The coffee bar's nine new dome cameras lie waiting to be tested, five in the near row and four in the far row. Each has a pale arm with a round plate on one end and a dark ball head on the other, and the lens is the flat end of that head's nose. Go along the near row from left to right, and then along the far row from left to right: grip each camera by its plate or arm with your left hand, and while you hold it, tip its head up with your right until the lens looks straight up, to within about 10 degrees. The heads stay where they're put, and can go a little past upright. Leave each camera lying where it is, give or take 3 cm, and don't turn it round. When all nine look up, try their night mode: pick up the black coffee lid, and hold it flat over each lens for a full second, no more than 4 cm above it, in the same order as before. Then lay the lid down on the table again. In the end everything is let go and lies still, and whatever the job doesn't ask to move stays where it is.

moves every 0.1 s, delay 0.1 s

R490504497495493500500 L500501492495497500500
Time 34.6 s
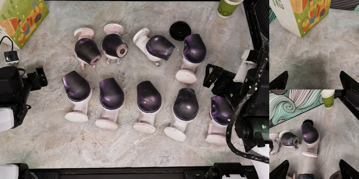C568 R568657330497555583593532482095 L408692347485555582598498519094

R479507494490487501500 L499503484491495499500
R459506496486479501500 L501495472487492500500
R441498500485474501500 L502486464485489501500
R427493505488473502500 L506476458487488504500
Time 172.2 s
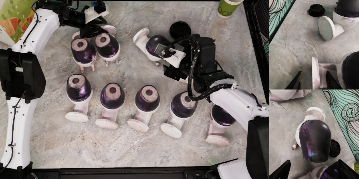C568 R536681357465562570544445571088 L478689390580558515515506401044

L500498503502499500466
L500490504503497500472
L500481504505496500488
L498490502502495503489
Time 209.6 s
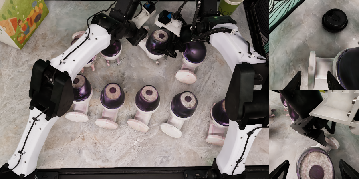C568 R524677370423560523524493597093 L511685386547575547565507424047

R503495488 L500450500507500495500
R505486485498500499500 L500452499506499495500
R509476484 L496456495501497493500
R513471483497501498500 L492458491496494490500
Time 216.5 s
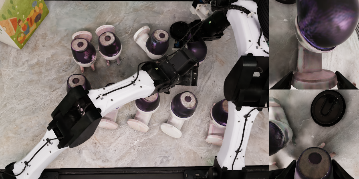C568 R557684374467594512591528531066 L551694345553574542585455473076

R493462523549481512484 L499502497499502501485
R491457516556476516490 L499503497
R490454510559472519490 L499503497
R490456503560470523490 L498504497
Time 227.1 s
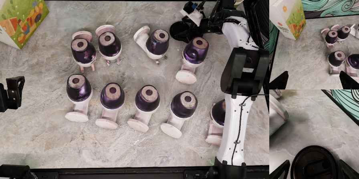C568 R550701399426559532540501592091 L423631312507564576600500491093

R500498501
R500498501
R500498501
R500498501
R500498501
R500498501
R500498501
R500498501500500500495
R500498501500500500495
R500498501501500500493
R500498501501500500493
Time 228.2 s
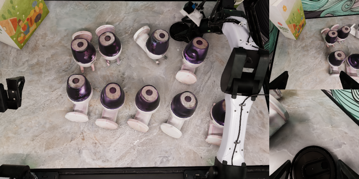C568 R550700399426559532540501592086 L423631312507564576600500491093

R500499501501500500493
R500499501500500500493
R500499501501500500493
R500499501501500500493
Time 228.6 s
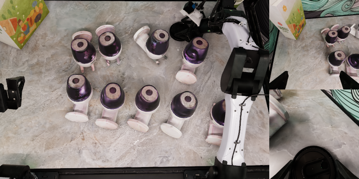C568 R550700399426559532540501592076 L423631312507564576600500491093

R500499500500500500493
R500500500500500500493
R500500500500500500493
R500500500500500500495
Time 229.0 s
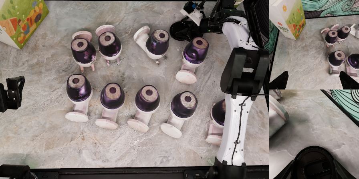C568 R550700399425559532540501592071 L423631312507564576600500491093

R500500500500500500506
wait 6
R500477501503500499500
R500455501506500499500
R495427496507501499500
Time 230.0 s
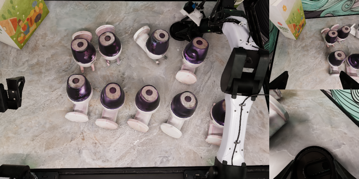C568 R550700399425559532540501592071 L423631312507564576600500491093

R490399493509502500500
R482379484508504500500
R473377473505505499500
R461398463500506500500
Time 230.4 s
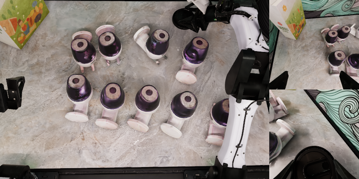C568 R548675397426555538542494591071 L423631312507564576600500491093

R455420458497508500500
R451449461492510500500
R450464470492512499500
R447470472497513500500
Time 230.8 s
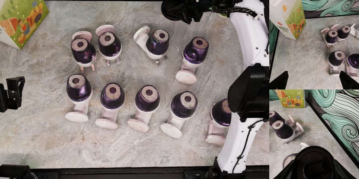C568 R529648383426555538545498589071 L423631312507564576600500491093

R445472468501514500500
R444474462504515501500
R444471464507515501500
R444475465508516502500
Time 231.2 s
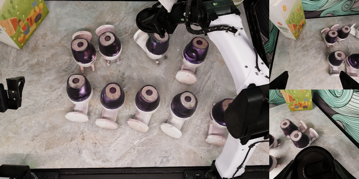C568 R510647369429559538549504587071 L423631312507564576600500491093

R445481467507516502500
R446489467506517502500
R446491467506517503500
R446498468505517503500
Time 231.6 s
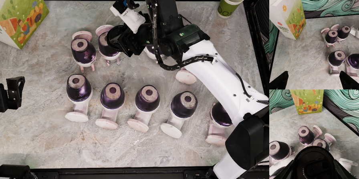C568 R488648353431560542554503584071 L423631312507564576600500491093

R445502469505517503500
R445502469506516503500
R443505469506515504500
R454512477505512503500
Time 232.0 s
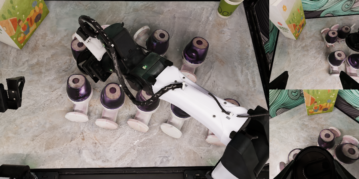C568 R466652335434560545558503581071 L423631312507564576600500491093

R466518485504509502500
R486517498504508501500
R500516507505507500500
R504509510505506501500
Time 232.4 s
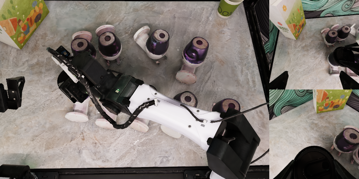C568 R454660325435561545559503580071 L423631312507564576600500491093

R502502509505505501500
R501495510505505502500
R501493510505505502500
R501493509505505502500
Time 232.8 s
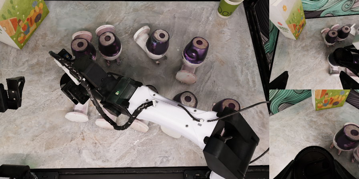C568 R455663326436562546560503580071 L423631312507564576600500491093

R501493509505504502500
R501495508504504502500
R501497505503503501500
R501499502
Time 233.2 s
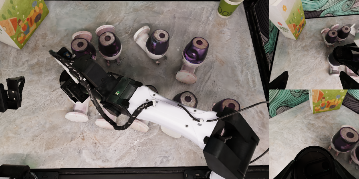C568 R455662328437559550562501578071 L423631312507564576600500491093

hold
hold
hold
hold
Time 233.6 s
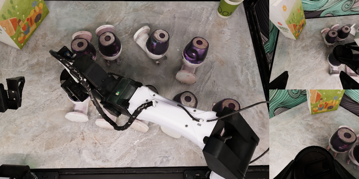C568 R455662328438559552564500577071 L423631312507564576600500491093

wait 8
R501500499
R502500499
R514487496500501501500
R525473494501502502500
R540467490502504503500
R551464489503505505500
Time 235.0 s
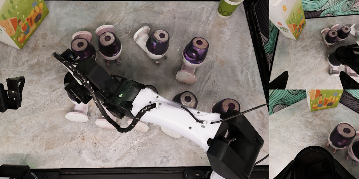C568 R461660326439559552565500576071 L423631312507564576600500491093

R557478487502506504500
R558494486501506502500
R546504488500505501500
R534505491501503500500
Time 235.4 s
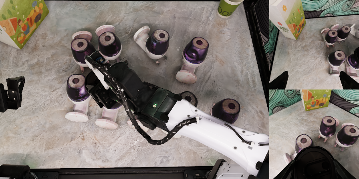C568 R478657321440558555568501573071 L423631312507564576600500491093

R516507496501502500500
R506511499501501500500
R501506501
R499500502
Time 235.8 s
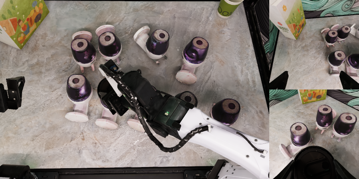C568 R484662319442561555569501572071 L423631312507564576600500491093

R498495503
R498494504
R499495504
R499496503
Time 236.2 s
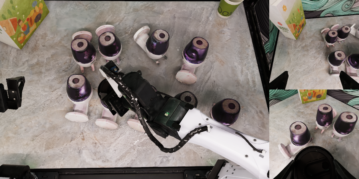C568 R484663319442560555569501572071 L423631312507564576600500491093

R499496503
R499497502
R500498502
hold
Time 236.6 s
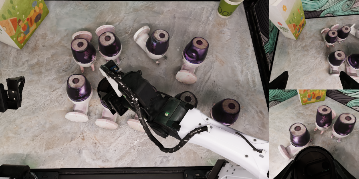C568 R484662319442559556570500572071 L423631312507564576600500491093

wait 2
R511492496499499499500
R522485492
R540483490
R552484489500500499500
R559499488499500498500
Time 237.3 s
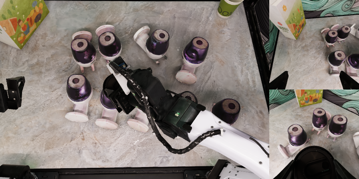C568 R491656320442557559572501570071 L423631312507564576600500491093

R558513488497500496500
R548519490496500496500
R536517492497500497500
R519519493497499497500
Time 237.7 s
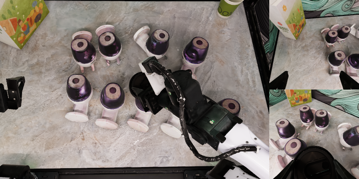C568 R510656320446556563576501565071 L423631312507564576600500491093

R509523493497499497500
R503519493497498498500
R501511495498498499500
R499503497
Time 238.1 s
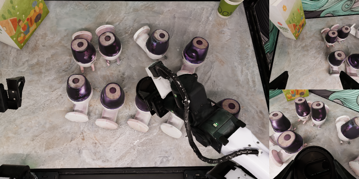C568 R514661319449559562577500563071 L423631312507564576600500491093

R499501498
R499501497
R499502497
R499502497
R499502498
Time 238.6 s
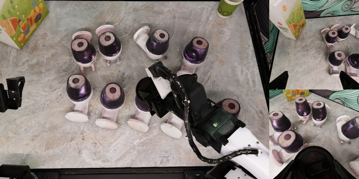C568 R513661319448559562577501564071 L423631312507564576600500491093

R500501498
hold
hold
hold
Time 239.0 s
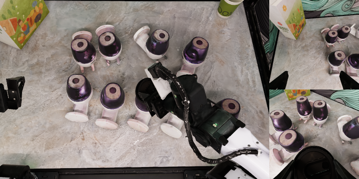C568 R513662318447559561576501565071 L423631312507564576600500491093

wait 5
R501503499499500499500
R502505497498499498500
R513497493498500498500
R523489489497501498500
R540489485497503498500
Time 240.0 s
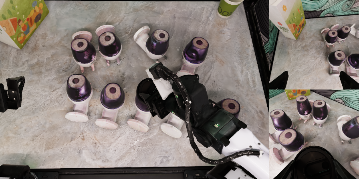C568 R515661318448559561576501565071 L423631312507564576600500491093

R549493482497504498500
R554501482497505498500
R554510482496505498500
R544517486495504498500
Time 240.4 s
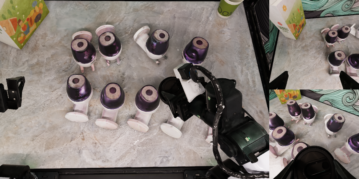C568 R533655316453556568582500557071 L423631312507564576600500491093

R534515490496504499500
R516516493496500499500
R505518496496499499500
R498516497496498500500
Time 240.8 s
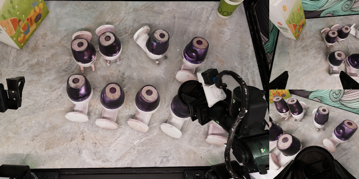C568 R545658314459556572587499550071 L423631312507564576600500491093

R497510498497498500500
R497502500
R497500500
R498500500
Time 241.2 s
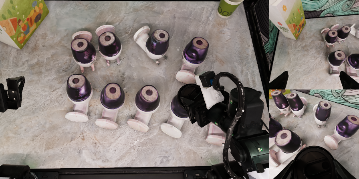C568 R545661313459558570586500550071 L423631312507564576600500491093

R498500500
hold
hold
hold
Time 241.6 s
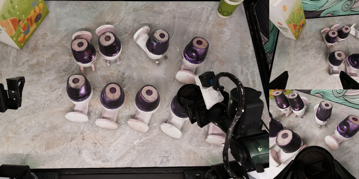C568 R544661313458558570586500551071 L423631312507564576600500491093

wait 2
R500498501
R500498501
R500498501
R500498501
R498500498500499500500
R497502495499497500500
R504494489499494500500
R512487484498492500500
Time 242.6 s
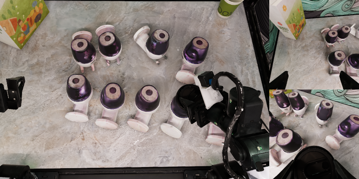C568 R544662313457559569585501552071 L423631312507564576600500491093

R528484482500493500500
R535486481501492500500
R544496481501494500500
R545503482501495501500
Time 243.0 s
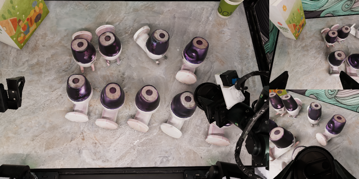C568 R562656312463558573588497547071 L423631312507564576600500491093

R540508486500497502500
R534508489500498502500
R513508492500497502500
R501510494500497503500
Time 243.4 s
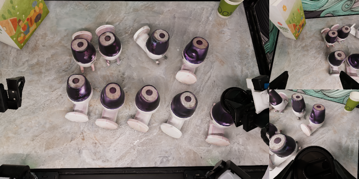C568 R578660310469560574591498540071 L423631312507564576600500491093

R491508495500497503500
R489507494500497504500
R490505495499498504500
R491504496499498505500
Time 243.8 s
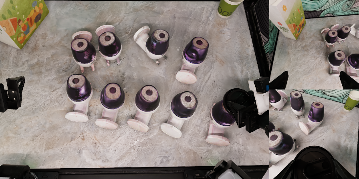C568 R579661310468560574591497542071 L423631312507564576600500491093

R491504496499498505500
R491504496499498505500
R492504496498499505500
R493503496498500504500
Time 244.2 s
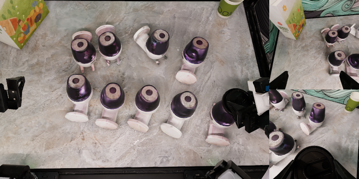C568 R579661310466559574590498543071 L423631312507564576600500491093

R495502497498500503500
R497501498
hold
hold
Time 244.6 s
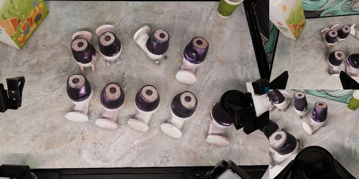C568 R577662309465559573590500543071 L423631312507564576600500491093

hold
hold
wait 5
R503500501500502500500
R505500502499504500500
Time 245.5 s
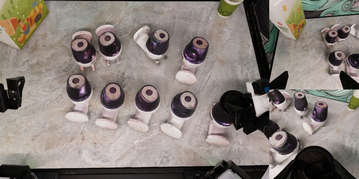C568 R577662308465559573590501543071 L423631312507564576600500491093

R500491510500508499500
R494482519500511498500
R477478529503511497500
R469479536505514498500
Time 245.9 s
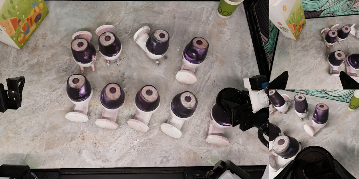C568 R573660311465559572591503542071 L423631312507564576600500491093

R459481542506514500500
R454484545506515501500
R448485549506514502500
R443484551506513502500
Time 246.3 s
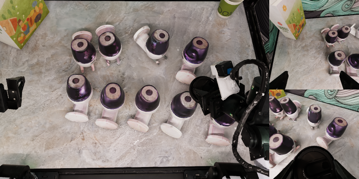C568 R550656318461559570588502547071 L423631312507564576600500491093

R440481552508512502500
R435473553511510502500
R433470552512508503500
R431471551512507504500
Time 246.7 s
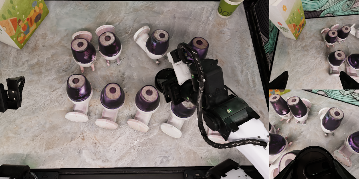C568 R525661328461565565587503549071 L423631312507564576600500491093

R430476550511507504500
R429481548510506503500
R428486546508505502500
R429489544507504501500
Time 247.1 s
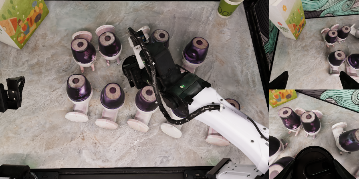C568 R500661340460565565586502551071 L423631312507564576600500491093

R430492543506504501500
R431497540505504500500
R432498539505504499500
R433498537504503499500
